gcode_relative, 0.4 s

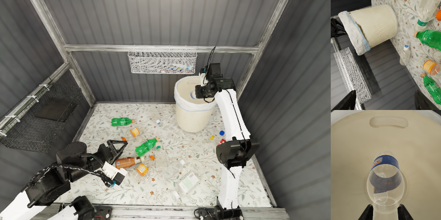R 527 -241 310, 67 9 -74, 12 -99 0, 24. L 204 133 281, 68 -61 -41, -10 48 -87, 66. Camera -62 -59 809, 68 2 -74, 2 -100 -1

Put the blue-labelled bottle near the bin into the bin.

T1 G91 G1 X23.1 Y0.9 Z-44.8 A-2.6 B4.0 C-0.1 S0.0
T2 G91 G1 X0.0 Y0.0 Z0.0 A0.0 B0.0 C0.0 S65.6
